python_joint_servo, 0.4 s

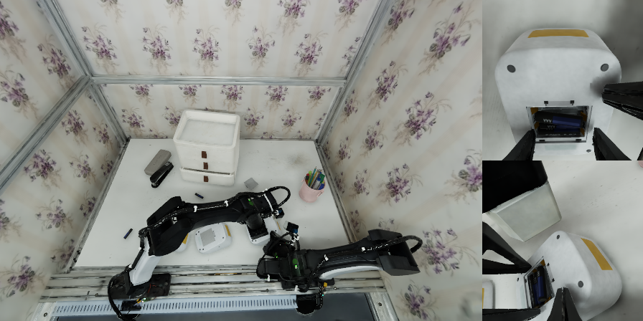R joints 86 53 10 -35 58 103, 149 -190 63, 88 9 -48, -14 -90 -42, 0. L joints -67 122 94 -45 4 10, 177 -137 53, 5 -28 -96, -97 -22 2, 50. Camera -145 -16 882, 64 -7 -77, -6 -100 3
right.servo_j([1.504, 0.932, 0.183, -0.606, 1.021, 1.796])
right.gripper.move(0.000)
left.servo_j([-1.174, 2.127, 1.637, -0.780, 0.074, 0.168])
left.gripper.move(0.050)

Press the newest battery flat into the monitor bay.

left.servo_j([-1.178, 2.087, 1.616, -0.750, 0.064, 0.164])
left.gripper.move(0.019)
